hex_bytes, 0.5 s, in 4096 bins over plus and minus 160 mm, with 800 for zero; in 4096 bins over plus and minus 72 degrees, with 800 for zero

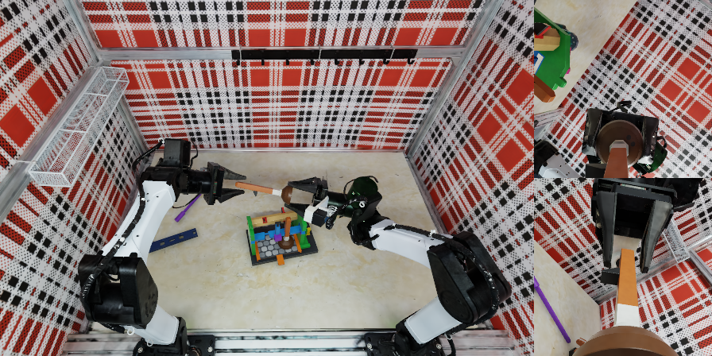R 65 611 443, -98 -5 19, 13 -86 48, 55. L -74 599 469, 90 38 23, 17 -77 62, 33. Camera 886, 0 77 64, 100 0 0

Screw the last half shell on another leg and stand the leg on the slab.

8068058017FF8037FD8057EF8028018097F6807FFF
